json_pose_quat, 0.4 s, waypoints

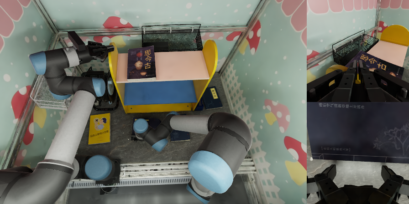R 180 90 25, 0 0 -100, -4 -100 0, 85. L 465 213 555, 56 -77 -29, -81 -58 -1, 4. Camera -103 46 1075, 48 -3 -88, -4 -100 1
{"right": {"position": [0.180, 0.090, 0.025], "rotation": [0.001, -1.000, 0.018, -0.001], "gripper": 0.085}, "left": {"position": [0.465, 0.213, 0.555], "rotation": [0.267, 0.714, -0.370, 0.531], "gripper": 0.004}}

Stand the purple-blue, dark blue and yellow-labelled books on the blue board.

{"right": {"position": [0.210, 0.087, 0.010], "rotation": [-0.002, -1.000, -0.003, 0.002]}, "left": {"position": [0.466, 0.213, 0.549], "rotation": [0.269, 0.719, -0.367, 0.525]}}
